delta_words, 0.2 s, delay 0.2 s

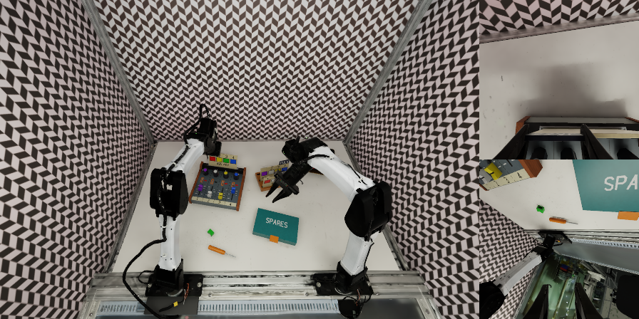R 118 671 375, -63 68 -38, 75 38 -54, 24. L -128 736 667, 9 83 56, 99 1 -17, 49. Camera 879, 0 77 64, 100 0 0

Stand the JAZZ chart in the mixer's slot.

R right 0 open 1 L left 1 near 2 tipaway 0 close 43
